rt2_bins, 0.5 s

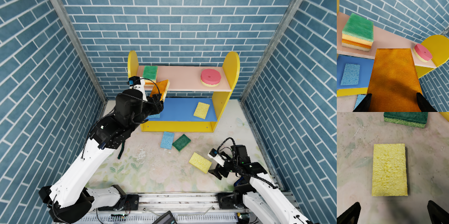R 171 -203 74, 37 49 -79, 82 -58 2, 93. L 304 101 473, 87 -40 -27, -23 -84 50, 57. Camera -118 59 894, 63 -1 -77, -1 -100 0

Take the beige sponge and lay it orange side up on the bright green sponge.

0 128 128 128 128 128 128 1 128 128 128 129 128 129 147
